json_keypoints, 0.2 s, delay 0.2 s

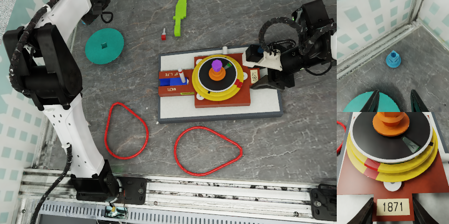R 318 -86 51, -3 71 -70, 100 3 -1, 50. L 541 424 105, 41 55 -73, 80 -60 0, 41. Camera -1 3 712, 31 21 -93, 7 -98 -20
{"right": {"points": [320.8, -170.7, 135.2, 282.8, -86.5, 50.9, 352.7, -84.5, 50.5]}, "left": {"points": [492.3, 357.8, 192.0, 565.7, 406.2, 104.8, 517.0, 442.5, 105.1]}}

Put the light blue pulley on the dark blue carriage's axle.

{"right": {"points": [320.7, -170.7, 135.2, 303.0, -85.9, 50.8, 332.5, -85.1, 50.6]}, "left": {"points": [514.7, 372.7, 173.9, 584.2, 425.7, 86.2, 532.6, 458.9, 86.9]}}
